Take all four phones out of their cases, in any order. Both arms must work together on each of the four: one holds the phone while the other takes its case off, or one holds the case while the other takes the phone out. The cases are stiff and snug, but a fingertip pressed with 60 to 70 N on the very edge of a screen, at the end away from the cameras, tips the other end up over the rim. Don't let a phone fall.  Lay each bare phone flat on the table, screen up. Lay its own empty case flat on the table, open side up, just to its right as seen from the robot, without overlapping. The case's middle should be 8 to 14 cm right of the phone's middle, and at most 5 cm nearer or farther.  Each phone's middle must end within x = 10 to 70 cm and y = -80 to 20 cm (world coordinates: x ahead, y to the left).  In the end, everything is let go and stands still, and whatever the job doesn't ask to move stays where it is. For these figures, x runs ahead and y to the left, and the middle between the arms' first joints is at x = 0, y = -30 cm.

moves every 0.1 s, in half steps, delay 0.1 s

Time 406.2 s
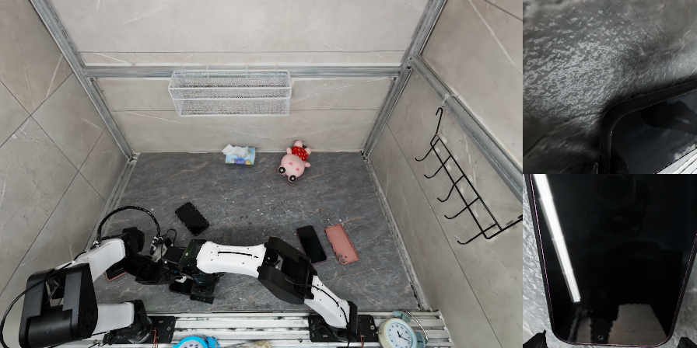C550 R460714310501600499517501598077 L425717314550586490585449488014

R498498501500500500494 L487532489498504513500
L483538487497506515500
R497498502 L482542485497506515500
R496498500 L481540488498506517500
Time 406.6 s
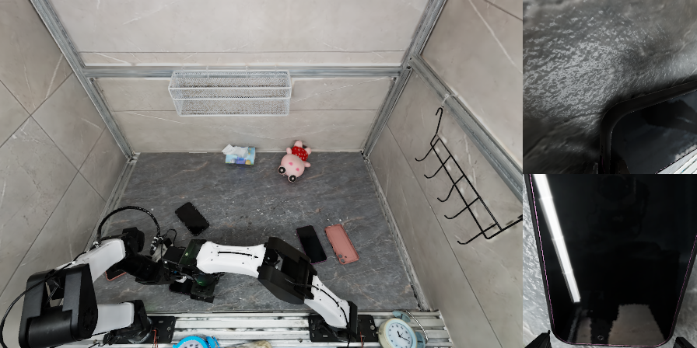C550 R460714310501600499517501598072 L425717314550586490585449488014

R497498502 L480536493501506518500
L480536493501506518500
L480536493500506516500
L480536493500506516500
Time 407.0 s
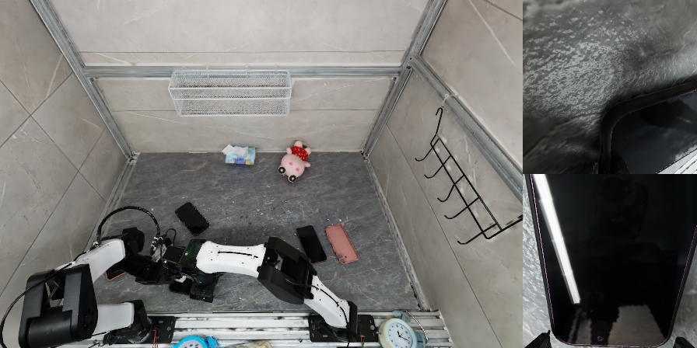C550 R460714310500600499517501598072 L425717314550586490585449488014

L480536493500506516500
L482536492500506516500
L482536492500506516500
R503500498 L480536493500506516500
R505500497 L480536493500506516500
R505506497 L480536493500506516500
R507512496 L480536493500506516500
R510512497 L480536493500506516500
R510516497 L480536493500506516500
R509520495 L480536493500506516500
R510520497 L480536493500506516500
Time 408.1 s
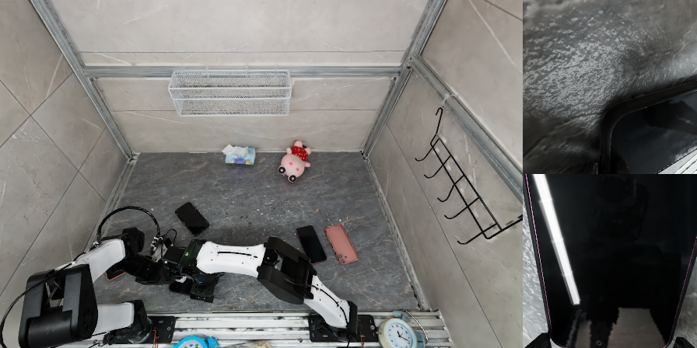C550 R460715310500600499517501598072 L425717314550586490585449488014

R510518497 L482536492500506516500
R510518497 L481536491500506516500
R510518497 L480536493500506516500
R509518495 L480536493501506518500
R510518497 L480536493501506518500
R509518495 L480536493500506516500
R509518495 L480536493500506516500
R510518497 L480536493500506516500
R510518497499500498509 L480536493500506516500
R510518497499500498509 L480536493500506516500
R510518497501500497506 L480536493500506516500
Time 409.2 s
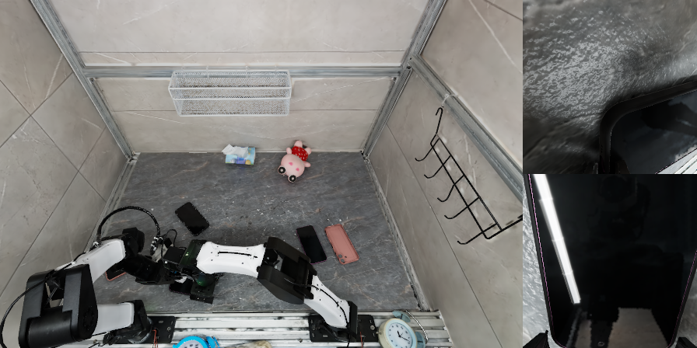C550 R460715309500600498517502598077 L425717314550586490585449488014

R510518501 L482536492500506516500
R507512500 L482536492500506516500
R506508499 L480536493500506516500
R503498501 L480536493501506518500
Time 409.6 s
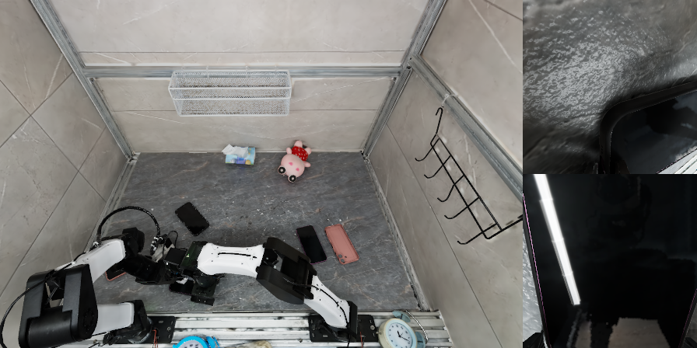C550 R460717310500600499517501598080 L425717314550586490585449488014

R498492501 L480536493501506518500
R498492501 L480536493500506516500
R496492500 L480536493500506516500
R494490501 L480536493500506516500
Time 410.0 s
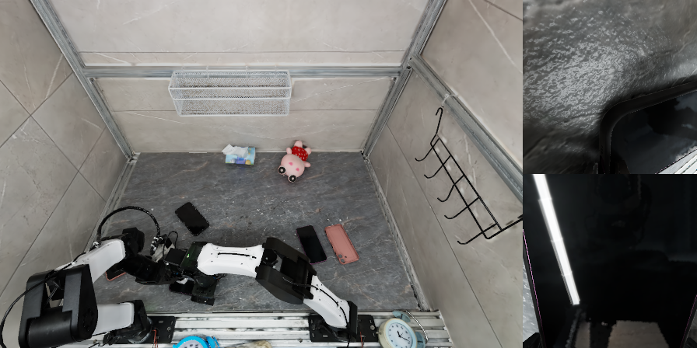C550 R460718310501600499517501599080 L425717314550586490585449488014

R494488501 L480536493500506516500
R494488501 L480536493500506516500
R496488500 L480536493500506516500
R497490499 L480536493500506516500
R500496500 L480536493500506516500
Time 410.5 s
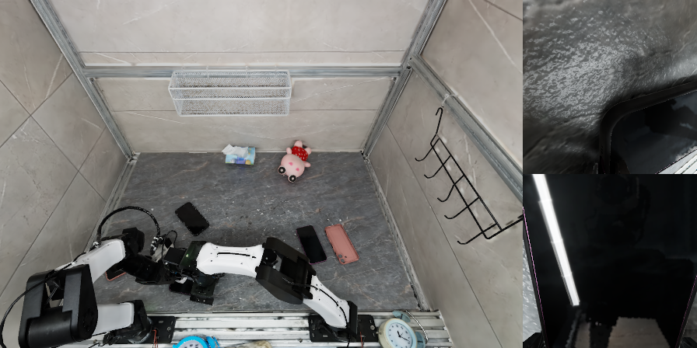C550 R459717310500600499517501599080 L425717314550586490585449488014

L479536492500506516500
L481536491500506516500
R500500500500502500494 L480536493500506516500
R500500500500502500494 L480536493500506516500
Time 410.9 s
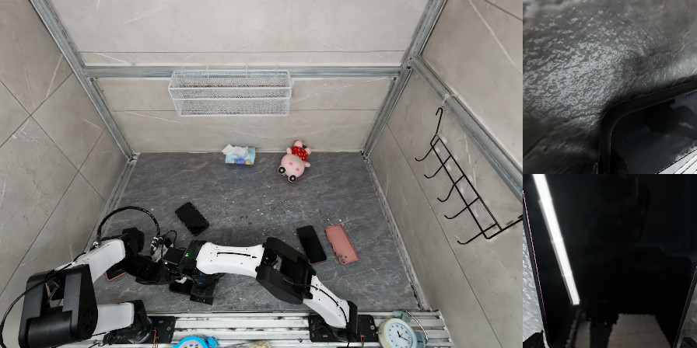C550 R460716310500600499517501599079 L425717314550586490585449488014

R498500501500502500494 L480536493500506516500
L480536493500506516500
L480536493500506516500
L480536493500506516500
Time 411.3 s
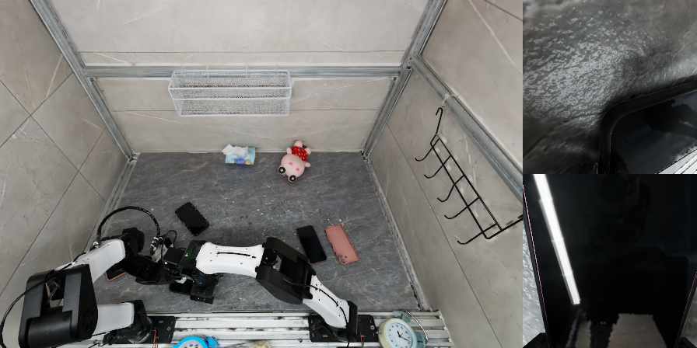C550 R460716310501600499517501598074 L425717314550586490585449488014

L479536492500506516500
L480536493500506516500
L480536493500506516500
R498500501501502502507 L480536493500506516500
R498500501501502502507 L479536492500506516500
R500500500501500502505 L481536491500506516500
L479536492500506516500
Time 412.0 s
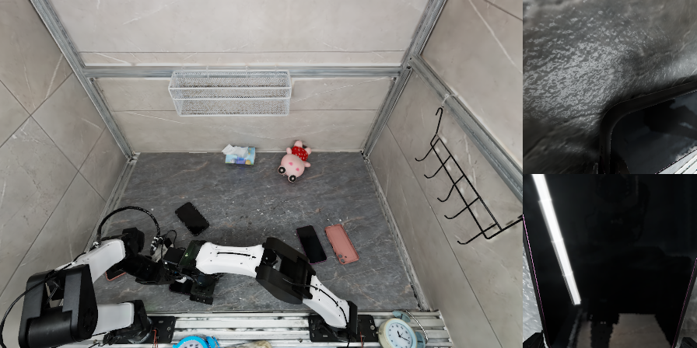C550 R460716310501600499519501598080 L425717314550586490585449488014

L480536493501506518500
L480536493501506518500
R502490496 L480536493500506516500
R503482498 L480536493500506516500
R503482498 L480536493500506516500
R499482498 L480536493500506516500
R499482498 L480536493500506516500
R497482499 L480536493500506516500
R497482499 L480536493500506516500
R497482499 L480536493500506516500
R497482499 L479536492500506516500
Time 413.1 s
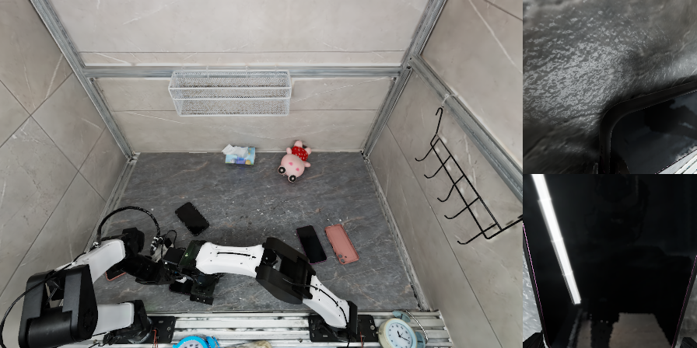C550 R460716310501600499519501598080 L425717314550586491585449488014

R497484499 L479536492500506516500
R497486499 L479536492500506516500
R497488499 L480536493500506516500
R496488500 L480536493500506516500
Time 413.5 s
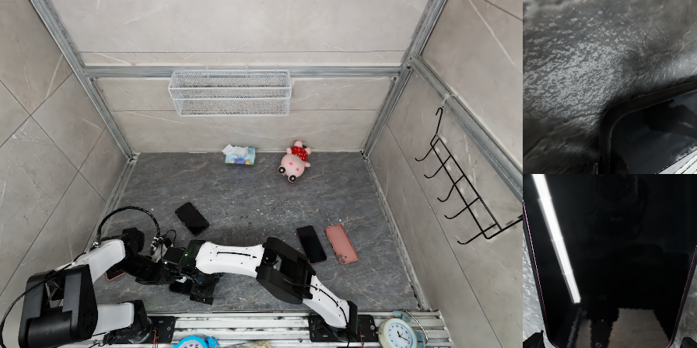C550 R460715310501600499518501598080 L425717314550586491585449488014

R496492500 L480536493500506516500
R497496499 L480536493500506516500
L480536493500506516500
L480536493500506516500
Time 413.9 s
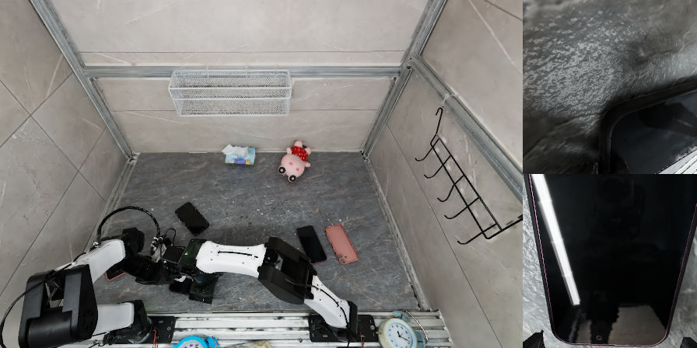C550 R460714310500600499518501598080 L425717314550586491585449488014

L479536492500506516500
R501502497499500498494 L479536492500506516500
R501502495499500498494 L479536492500506516500
R502502496499500498493 L480536493500506516500
L480536493500506516500
L480536493500506516500
